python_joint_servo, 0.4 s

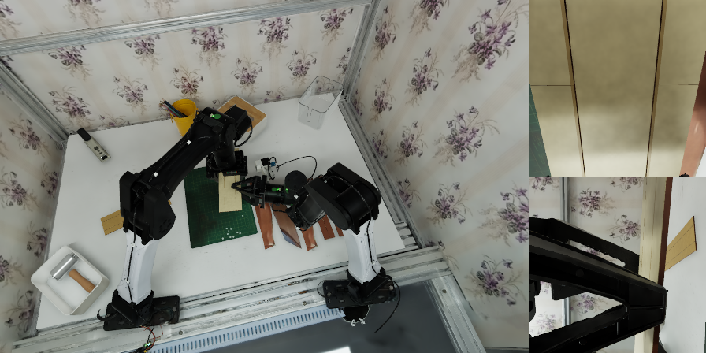R joints 30 120 37 84 -46 91, 304 23 133, 22 97 1, 1 1 -100, 28. L joints -37 130 125 -86 1 -37, 347 43 131, -1 0 -100, 0 -100 0, 66. Camera -96 -36 877, 50 -3 -86, -9 -100 -1
right.servo_j([0.531, 2.086, 0.638, 1.461, -0.803, 1.592])
right.gripper.move(0.028)
left.servo_j([-0.643, 2.266, 2.181, -1.495, 0.009, -0.642])
left.gripper.move(0.066)

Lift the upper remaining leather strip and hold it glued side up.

right.servo_j([0.536, 2.126, 0.659, 1.450, -0.770, 1.596])
left.gripper.move(0.062)
